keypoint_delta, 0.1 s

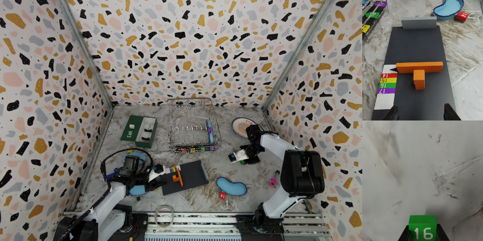R 365 825 400, -7 100 -1, -22 -1 98, 24. L -75 782 285, 83 52 21, 25 -1 -97, 46. Camera 870, 1 77 64, 100 -2 0

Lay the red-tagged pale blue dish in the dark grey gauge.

R501500498495500508500501485 L500500500501500496499500504
